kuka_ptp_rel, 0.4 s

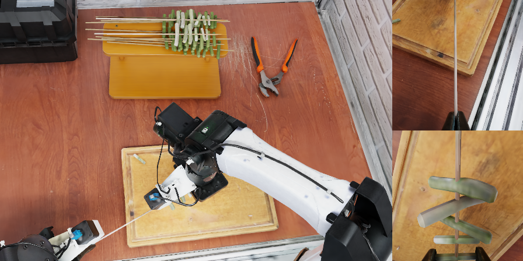R joints 46 96 74 -69 -1 -76, 207 -92 110, -3 1 -100, 86 52 -2, 34. L joints -67 25 20 -40 -5 -5, 87 124 103, 34 -61 -71, -87 -49 0, 1. Camera -4 -5 872, 40 -11 -91, -5 -99 10

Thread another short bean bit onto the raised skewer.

R: PTP_REL {A1 0.14, A2 0.36, A3 0.46, A4 -0.24, A5 -0.32, A6 0.11}
R: GRIP(31.1)
L: PTP_REL {A1 0.54, A2 -0.06, A3 0.08, A4 -0.11, A5 0.36, A6 0.37}
L: GRIP(0.0)
